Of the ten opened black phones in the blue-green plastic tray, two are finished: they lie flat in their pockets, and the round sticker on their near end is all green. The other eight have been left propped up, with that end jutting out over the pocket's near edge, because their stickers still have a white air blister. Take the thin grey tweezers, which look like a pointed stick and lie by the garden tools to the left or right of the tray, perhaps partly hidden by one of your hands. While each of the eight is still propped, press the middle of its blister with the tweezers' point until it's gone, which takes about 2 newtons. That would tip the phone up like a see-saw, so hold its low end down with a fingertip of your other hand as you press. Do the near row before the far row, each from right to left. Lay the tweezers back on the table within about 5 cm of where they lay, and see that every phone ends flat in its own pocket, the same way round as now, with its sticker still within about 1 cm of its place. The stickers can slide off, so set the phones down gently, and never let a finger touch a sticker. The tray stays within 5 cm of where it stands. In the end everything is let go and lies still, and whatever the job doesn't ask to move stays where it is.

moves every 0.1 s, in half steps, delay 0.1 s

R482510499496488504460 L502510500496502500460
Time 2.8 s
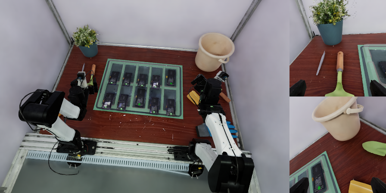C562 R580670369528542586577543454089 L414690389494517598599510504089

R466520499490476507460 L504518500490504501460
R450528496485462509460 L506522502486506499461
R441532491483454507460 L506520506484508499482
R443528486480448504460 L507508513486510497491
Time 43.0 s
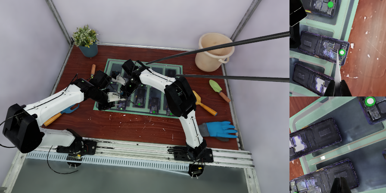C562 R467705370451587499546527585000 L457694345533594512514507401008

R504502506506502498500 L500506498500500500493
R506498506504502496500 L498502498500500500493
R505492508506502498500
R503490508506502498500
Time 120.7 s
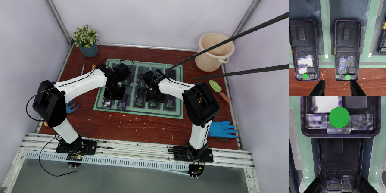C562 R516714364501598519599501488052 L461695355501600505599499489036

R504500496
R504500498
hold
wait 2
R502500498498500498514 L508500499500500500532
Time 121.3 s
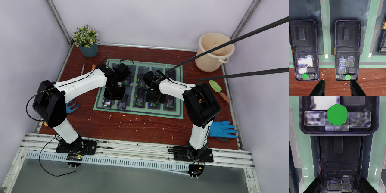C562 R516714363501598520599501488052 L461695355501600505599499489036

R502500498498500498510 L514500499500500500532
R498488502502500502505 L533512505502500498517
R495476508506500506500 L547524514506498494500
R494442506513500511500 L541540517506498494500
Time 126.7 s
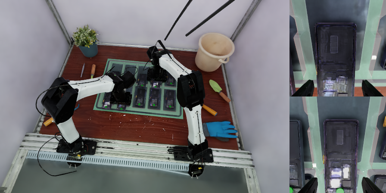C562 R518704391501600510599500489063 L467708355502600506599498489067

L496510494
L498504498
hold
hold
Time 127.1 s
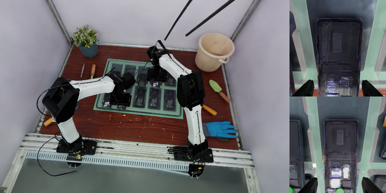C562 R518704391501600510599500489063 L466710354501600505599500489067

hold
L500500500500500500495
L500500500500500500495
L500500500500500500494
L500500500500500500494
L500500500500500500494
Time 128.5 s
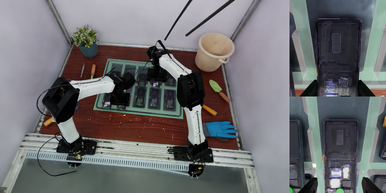C562 R518704391501600510599500489063 L466710354501600505599500489052

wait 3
L500496504
L496494506
L502490526502498500500
L509484543506498498500
L513486561508498497500
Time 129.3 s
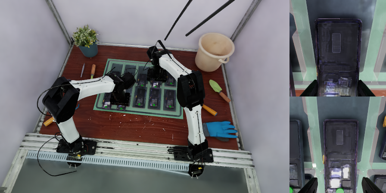C562 R518704391501600510599500489063 L466710355501600505599500489052

L511490565510500497500
L509494563510502499500
L509498561512502499500
L508498554514502497500
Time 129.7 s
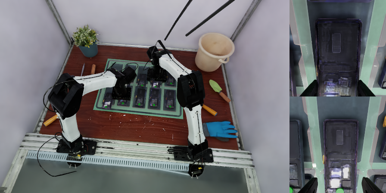C562 R518704391501600510599500489063 L468710364501600508600500491052

L510500547514502497500
L509502533514504497500
L508504525514504497500
L509506515514504497500
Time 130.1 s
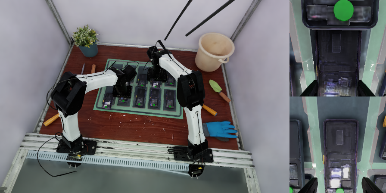C562 R518704391501600510599500489063 L468711368501599512600500491052

L506508506512504499500
L504508500510502499500
L502506502510502499500
L502504500510502497500
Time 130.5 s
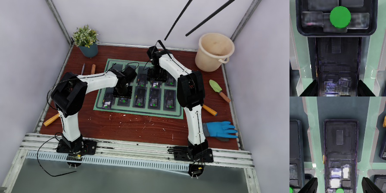C562 R518704391501600510599500489063 L469713369501599515599500490052

L502502498508502497500
L500500496506500498500
L497502492
L497502492
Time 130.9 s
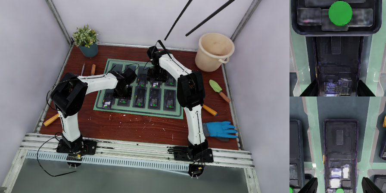C562 R518704391501600510599500489063 L469715369502598518599500489052

L497502492
L497502492
L497502492
L497502492
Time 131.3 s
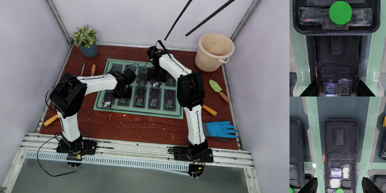C562 R518704391501600510599500489063 L469715369502598519599500489052

L497502492
L497502492
L497500492
L498500494
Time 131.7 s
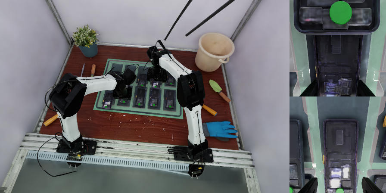C562 R518704391501600510599500489063 L469715369503598520599499489052

L500500496
L500500496
L500500496
L500500496
L500500496
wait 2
L500500496496500500514
L498500498498500500511
L500498502500500500506
L505496512
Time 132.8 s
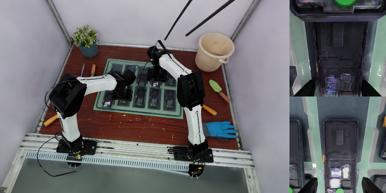C562 R518704391501600510599500489063 L468715367502599517599500489063

L505496514
L505496514
L505484514506500496500
L507474515510500493500
L504440504509500489500
L501406492511502485500
L463398457495502490500
L424414424478502498500
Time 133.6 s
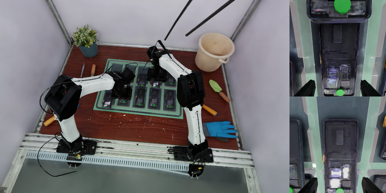C562 R518704391501600510599500489063 L468708366506598520599497489063

L397450414466502507500
L383478417463502513500
L403498445473504512500
L428504474485506507500
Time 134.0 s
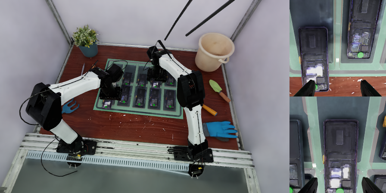C562 R518704391501600510599500489063 L453699357504600508600497492063

L456512501496508502500
L475518520506508498500
L492520523508506497500
L502522522510506497500
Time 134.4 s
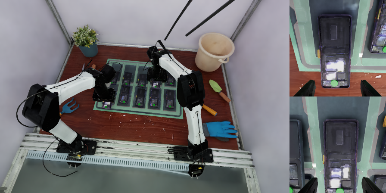C562 R518704391501600510599500489063 L445701355501600503600500491063

L501516514504504498500
L494516502500504502500
L494512500
L494510500
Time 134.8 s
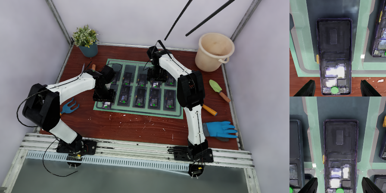C562 R518704391501600510599500489063 L445703356501600505599499490063

L496506504
L496506504
L496506506
L496504506
L496504504
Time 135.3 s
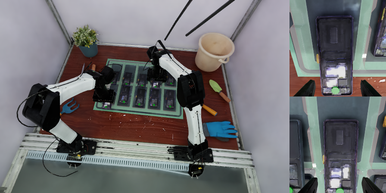C562 R518704391501600510599500489063 L445704356501600504599499489063

L496504504
hold
hold
hold
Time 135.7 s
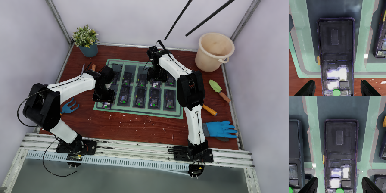C562 R518704391501600510599500489063 L445704356501600505599500488063

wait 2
L500506500498500500504
L500514500
L502520506502500498500
L507522510504500496500
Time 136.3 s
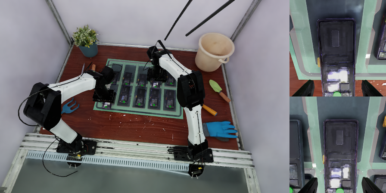C562 R518704391501600510599500489063 L444706356500600504599500488066

L507518511506500496500
L507516510
L504512502502500498500
L500508496498500500500
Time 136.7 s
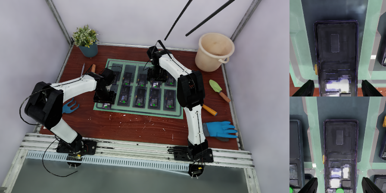C562 R518704391501600510599500489063 L445709357501600505599500489066

L500504496
hold
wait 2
L502500498498500500495
L502500498498500500495
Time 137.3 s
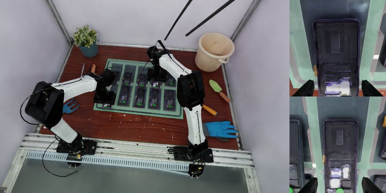C562 R518704391501600510599500489063 L444710357501600505599500489066

L502500498498500500494
L502498500500500500494
L502496500500500498494
L502496502500500498494
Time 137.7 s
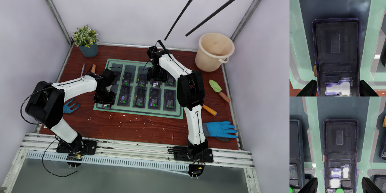C562 R518704391501600510599500489063 L444710356500600505599500489057

L502496502500500498494
L504496502502500498494
L502496502502500498494
L502496502502500498495
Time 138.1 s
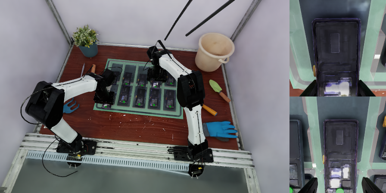C562 R518704391501600510599500489063 L444710356501600504599500489052

L502498502500500498495
L502496502500500500507
L502496502
L502498504
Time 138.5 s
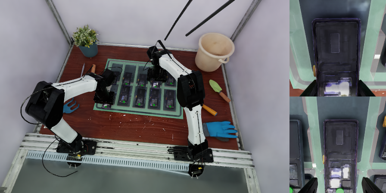C562 R518704391501600510599500489063 L444710356501600504599500489052

L502498502
L502498502
hold
hold
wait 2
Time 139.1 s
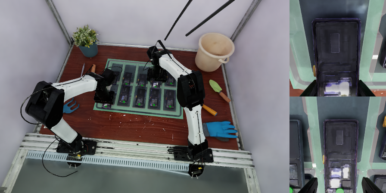C562 R518704391501600510599500489063 L445710357501600505599500489052

hold
R500506500500500500505 L498498502
R500514500500500500505 L496494506500498500500
R498520504502500502500 L500490526504498498500
R497526508504500502500 L501490542508498497500
R497524510 L500496556508498497500
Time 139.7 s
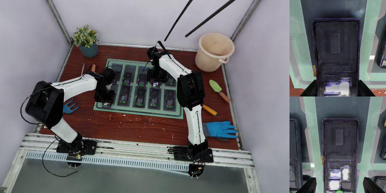C562 R518705390501600509599500489067 L445708359502600506599499489052

R495520510 L501504560508500499500
R498516504 L501508560508502501500
R502514498498502500500 L501510560510502501500
R502512496 L500510554512502501500
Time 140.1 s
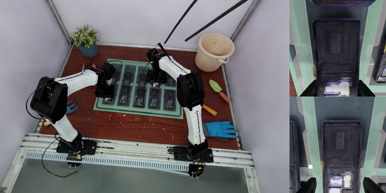C562 R518708391500599510599501489067 L445708367502600508600499491052

R500506500 L498512548514502501500
R500506500 L497514532514502501500
R500506500 L496516520514502503500
R500506500 L495518512512502503500
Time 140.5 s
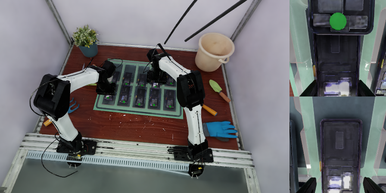C562 R518708391501599510599501489067 L446710372503599512600498490052

R500506500 L494522502510502503500
R500506500 L496518500510502501500
R500506500 L498516500512502501500
R500504498 L498512500512502501500
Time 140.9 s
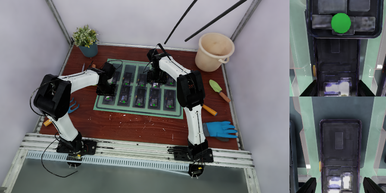C562 R518708391501599510599501489067 L445713372503599514600499490052

R500504498 L498510500510502501500
R500504500 L498510496506502500500
R498504500 L495510492
R500504500 L497508492
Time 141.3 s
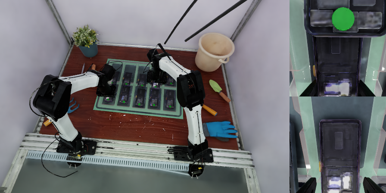C562 R518708391501599510599501488067 L445714372502599517600499490052

R498504500 L497504492
L498502494
L498502494
L498502494
L498502494
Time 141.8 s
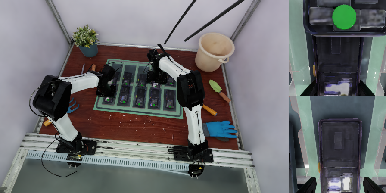C562 R518709391501600510599501488067 L445715372503598518600499490052

L498502494
L498500494
L498500496
hold
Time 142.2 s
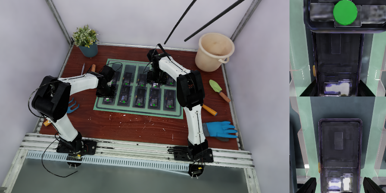C562 R518709391501600510599501488067 L445715371503598519599499490052

hold
hold
R500500500500498500495 L500500498498500502514
R500500500500498500495 L500500498498500502511
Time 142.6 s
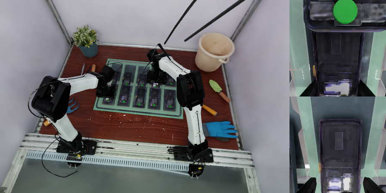C562 R518709391500600510599501488066 L445715371503598518599499489054

R500500500500498500494 L500500500500500502506
R500500500500500500494
R500500500500500500494
R500500500500500500494
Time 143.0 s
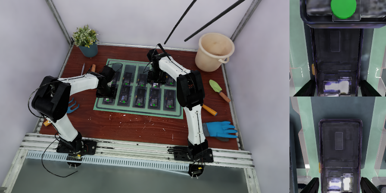C562 R518709391500600510599501488058 L445715370503598518599499489063

R500500500500500500494
R500500500500500500494
R500500500500500500494
R500500500500500500495
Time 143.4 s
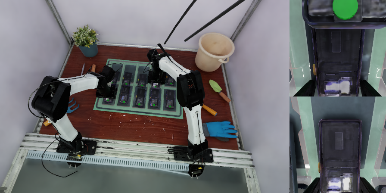C562 R518709391500600510599501488052 L445715370502598518599500489063

R500500500500500500495
R500500500500500500507
hold
hold
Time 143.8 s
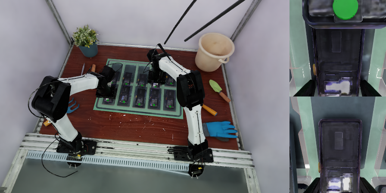C562 R518709391500600510599501488052 L445715370502598518599500489063

hold
R502494502
R504490504
R508486521504500498500 L502488504504500498500
R515486537506502498500 L505478508506500496500
R518494551508502497500 L502446504511500493500
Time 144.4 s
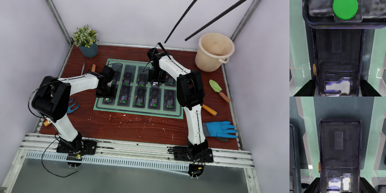C562 R518707393500599511599501488052 L445715370502598518599500489063

R520500557510502495500 L502414498517500489500
R519502559512500495500 L501404510509500491500
R515502559516498495500 L500416520498500496500
R512504551518498495500 L496452530482500501500
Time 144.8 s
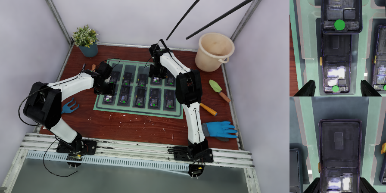C562 R520708402500599515599502487052 L446702373506596527599496489063

R510506547522500494500 L490484525472502506500
R503502540524500496500 L483504519469502508500
R501500532526500496500 L485502519471504508500
R497500516524498496500 L488492523477504508500
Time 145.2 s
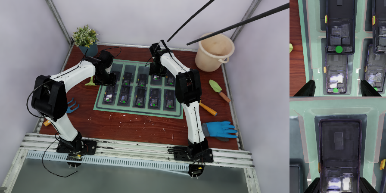C562 R521710407501597522599502487052 L446697382504598521599498490063

R493486513524498496500 L490488527480502506500
R495478512524498498500 L490492529482502503500
R495480508522498496500 L492496531482502503500
R494486504520498498500 L494504531486502503500
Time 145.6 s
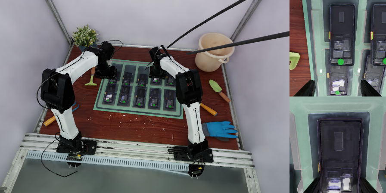C562 R521713407502596527599502487052 L446693390502599517599500490063

R496492500516498497500 L496510530488502501500
R498498494510498497500 L498514528494502498500
R501504488504498496500 L501516536498502496500
R501504488 L502522528500502496500
